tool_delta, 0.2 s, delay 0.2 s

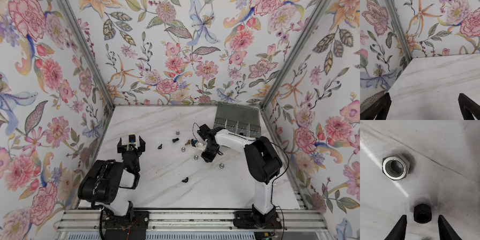R 164 863 434, 0 100 1, 55 -1 84, 42. L -272 747 488, -29 5 96, 94 23 27, 95. Camera 890, 0 77 64, 100 0 0

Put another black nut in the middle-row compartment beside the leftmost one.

R501500512501498500501 L500500500
